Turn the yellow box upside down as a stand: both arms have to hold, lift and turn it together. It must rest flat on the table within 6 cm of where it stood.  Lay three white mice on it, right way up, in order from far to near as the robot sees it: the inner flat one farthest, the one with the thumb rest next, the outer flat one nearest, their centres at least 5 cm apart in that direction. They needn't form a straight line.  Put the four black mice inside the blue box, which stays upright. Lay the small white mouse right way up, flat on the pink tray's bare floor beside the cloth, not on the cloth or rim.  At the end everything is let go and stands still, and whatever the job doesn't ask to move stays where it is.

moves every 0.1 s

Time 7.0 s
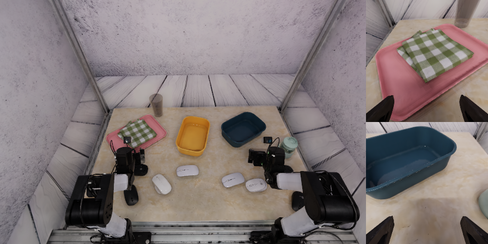C549 R595707381505550587600499494086 L430705383487547587599505511086

R500493501 L507499505499502499500
R500487501 L513498510497503498500
R493476507498496498500 L521495516495505496495
R486465516497491496500 L528492522494507495495
R475465523494485494500 L534493523492508494478
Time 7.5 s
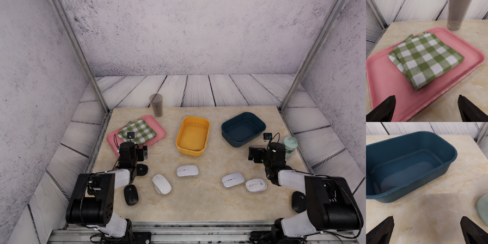C549 R593701384503551586600498497086 L436702388493549587600504506077

R468474521490480492500 L538497521489508493481
R463489515486477491500 L541500518487508493475
R461498511483475490500 L542500516486508493485
R460505510482474490500 L542502513485508494490
R459507509483473491500 L542502512484508494500
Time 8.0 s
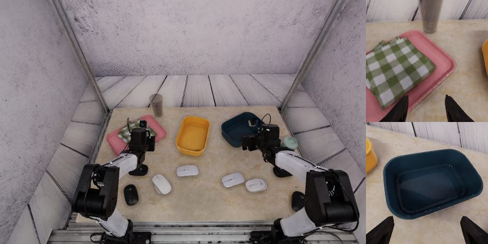C549 R580693394487561578596489524086 L452698397507559581600497494047

R459505510485473491500 L542503510484508494500
R458504511486473492500 L543504508484508495500
R457503512486472493500 L544506506484508495500
R457504511487472493500 L544506504484507495500
R457506509487471494500 L544507504483507496500
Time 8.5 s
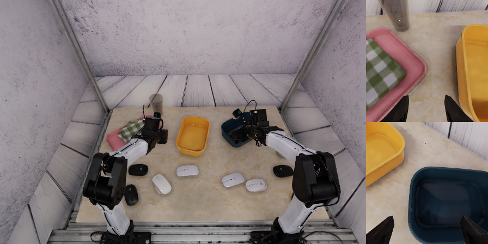C549 R565691403472573563583485554086 L470697403519569570598490483046

R457508507487471495500 L544508503483507496500
R456511505487470496500 L542510502484507496500
R456512503487470496500 L540513499484506497500
R456515499488470497500 L533514497485505498500
R459516496488472499500 L527512496487504498500
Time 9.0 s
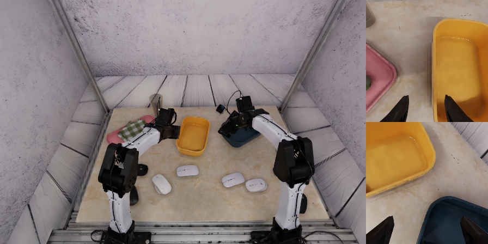C549 R549693410459580543560488579086 L486698406528578557596483476046

R469515491489477500500 L517510495490502498500
R474514489490480500500 L509507495493501499500
R478513488491482501500 L504505497495500499500
R477511490493484501500 L503503498497500499500
R479511490493486502500 L504502500
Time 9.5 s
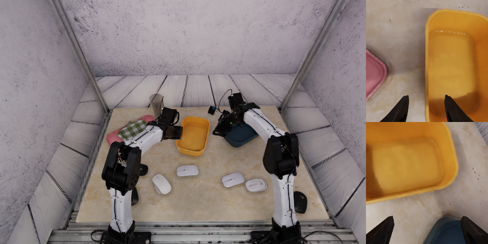C549 R541696411453583529543493590086 L489700404529580552595481475046

R484509489494489502500 L503502500
R486508490494490502500 L503502500
R487508491495491502500 L503502500
R486508493495491502500 L503501500
R485509491494491502500
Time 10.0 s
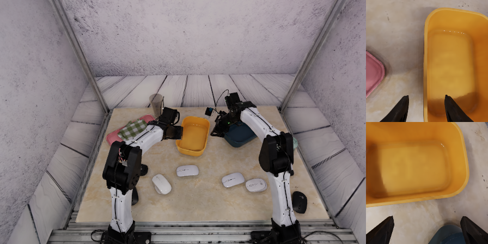C549 R538698411450584523535495594086 L489700404530581551595480476046

R485509491494491502500
R487508491495492502500
R491507490495494502500
R493506491495495502500
R493504492496496502500
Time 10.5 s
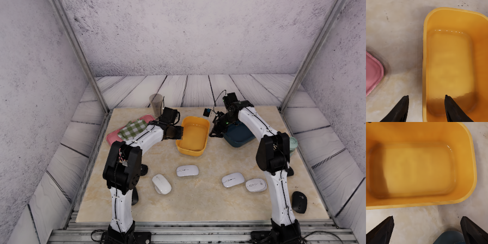C549 R536699410450584519531496595086 L490700404530581551595480476046

R493504493496497503500
R494505493496497502500
R495505494497497502500
R496504496498498501500
R497501497
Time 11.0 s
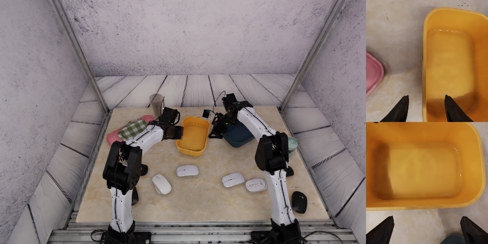C549 R535700409448584515528500596086 L490701404530581551595480476046

hold
hold
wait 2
L500504500
L502509500
L502519500
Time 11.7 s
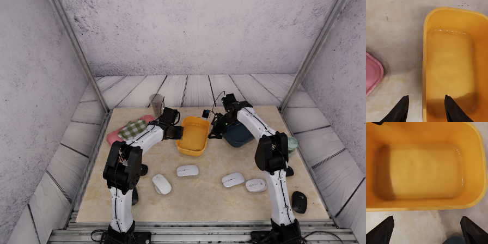C549 R534700408447584515528500596086 L490701404530581551595480476046

L502528500
L501531498
L500529498
L500517499
L500508500
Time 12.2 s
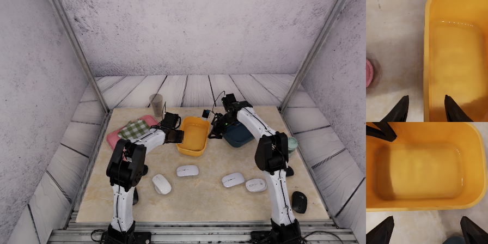C549 R534700408447584515528500596086 L490709405530581550595480476046

L500504499501500500460
L499505497500500500460
L499506496500500501475
L498506496499500501495
L498506495
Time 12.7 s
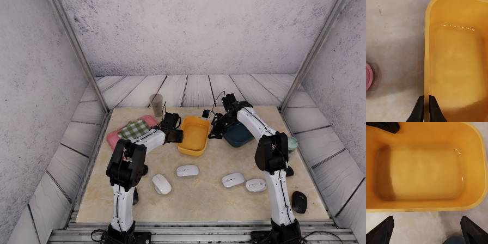C549 R534700408447584515528500596086 L491709406531580552595480475005

L498506494
L496506497498504501496
L494506500498508501496
L490506506498515502496
L488506511498522502496
